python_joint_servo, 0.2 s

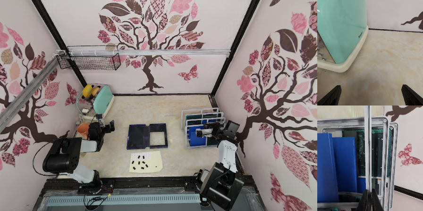R joints -34 65 37 -18 -44 -116, 306 -365 161, 80 30 -52, 54 4 84, 6. L joints 3 92 23 46 0 -4, 393 319 89, 92 4 -39, 5 -100 2, 92. Camera -127 -62 892, 64 0 -77, -2 -100 -1
right.servo_j([-0.586, 1.133, 0.648, -0.310, -0.765, -2.031])
right.gripper.move(0.006)
left.servo_j([0.045, 1.599, 0.393, 0.810, -0.002, -0.064])
left.gripper.move(0.092)

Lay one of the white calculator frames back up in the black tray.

right.servo_j([-0.546, 1.115, 0.714, -0.390, -0.721, -1.994])
right.gripper.move(0.000)
